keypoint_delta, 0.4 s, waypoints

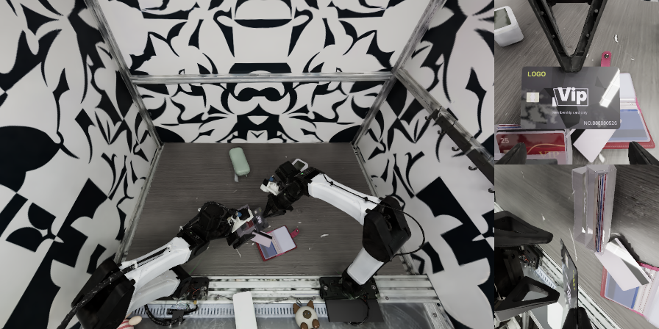R 73 745 348, -61 76 -23, 71 65 28, 1. L 2 775 316, 80 50 33, 37 3 -93, 81. Camera 896, 0 78 62, 100 0 0

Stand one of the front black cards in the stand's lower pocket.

R491492505512512504507505502 L497503480500491526475532490
